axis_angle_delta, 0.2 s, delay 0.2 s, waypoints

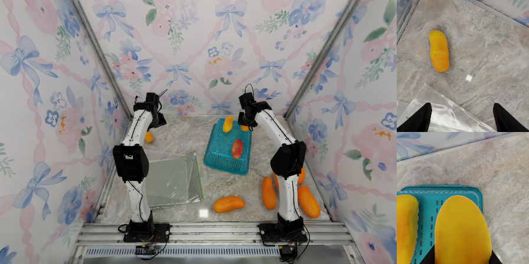R 527 -204 179, 48 -16 -86, -26 -96 3, 44. L 501 320 184, 41 15 -90, 44 -89 6, 76. Camera -113 73 882, 63 0 -78, 0 -100 0

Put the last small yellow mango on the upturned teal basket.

right position: 0.0 0.1 0.3; rotation: 0.59 -0.73 0.33 0.4; gripper: 3.9
left position: 1.5 2.9 -2.5; rotation: 0.07 0.27 0.96 2.7; gripper: 7.6
